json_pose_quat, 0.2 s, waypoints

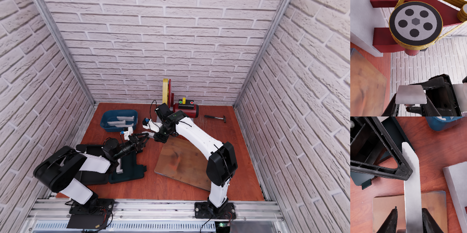R 307 0 190, 15 43 -89, 95 -31 1, 31. L 315 61 181, 61 -79 2, -2 1 100, 27. Camera -132 -80 887, 65 -1 -76, 2 -100 3
{"right": {"position": [0.307, 0.000, 0.190], "rotation": [0.132, -0.786, -0.573, -0.193], "gripper": 0.031}, "left": {"position": [0.315, 0.061, 0.181], "rotation": [0.675, 0.663, 0.225, 0.235], "gripper": 0.027}}

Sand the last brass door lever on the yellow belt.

{"right": {"rotation": [0.131, -0.786, -0.572, -0.193], "gripper": 0.069}, "left": {"position": [0.317, 0.063, 0.181], "rotation": [0.674, 0.660, 0.226, 0.243], "gripper": 0.000}}
